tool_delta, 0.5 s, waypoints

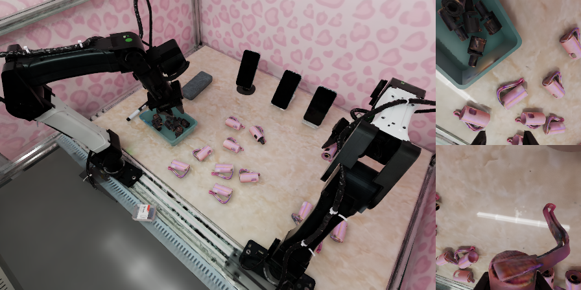R 342 595 408, -31 94 13, 72 32 -61, 31. L -129 551 521, 27 95 14, 93 -30 20, 28. Camera 733, 0 81 58, 100 0 0

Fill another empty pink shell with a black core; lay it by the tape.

R529581490474499491469 L544475527522488494501
